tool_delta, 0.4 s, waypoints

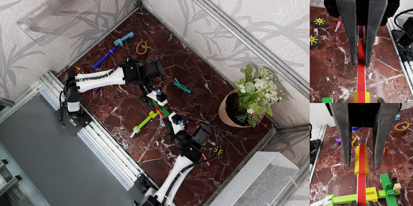R 50 931 121, -62 37 69, 78 20 60, 9. L 13 923 174, 43 50 -75, -77 -23 -60, 32. Camera 1166, 0 98 21, 100 0 0

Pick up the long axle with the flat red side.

R500500500500500500491 L501502499500500501501
